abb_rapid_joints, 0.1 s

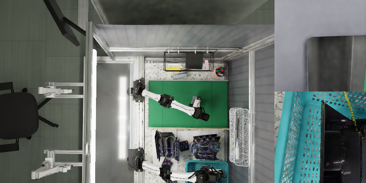R joints -2 133 140 -65 7 -13, 565 -336 206, 51 -12 -85, 11 -97 21, 3. L joints -22 139 135 -83 -16 -96, 463 168 116, 15 23 -96, 95 -29 8, 59. Camera 19 247 1993, -2 3 -100, 100 0 -2
T_ROB_R: MoveAbsJ [-2.4,133.2,140.2,-65.1,7.0,-12.7], vmax, fine, tool0;
T_ROB_R: g_MoveTo 2.9;
T_ROB_L: MoveAbsJ [-21.8,138.7,134.8,-83.2,-15.7,-95.8], vmax, fine, tool0;
T_ROB_L: g_MoveTo 59.4;

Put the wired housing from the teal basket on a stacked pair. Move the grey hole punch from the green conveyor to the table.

T_ROB_R: MoveAbsJ [-2.6,129.1,137.2,-65.8,4.9,-16.2], vmax, fine, tool0;
T_ROB_R: g_MoveTo 0.0;
T_ROB_L: MoveAbsJ [-23.0,126.7,123.0,-78.9,-15.9,-91.7], vmax, fine, tool0;
T_ROB_L: g_MoveTo 18.1;
